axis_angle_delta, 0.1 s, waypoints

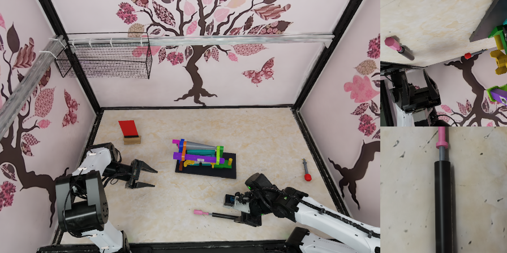R 128 -119 68, 9 49 -86, 98 -18 0, 52. L 243 203 140, -2 -88 -48, 95 -16 26, 46. Camera -126 64 894, 64 -1 -77, -3 -100 0

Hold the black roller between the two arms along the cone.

right position: 0.8 1.2 -0.8; rotation: -0.53 -0.72 0.44 0.5; gripper: 5.3
left rotation: -0.17 -0.12 0.98 0.2; gripper: 4.6
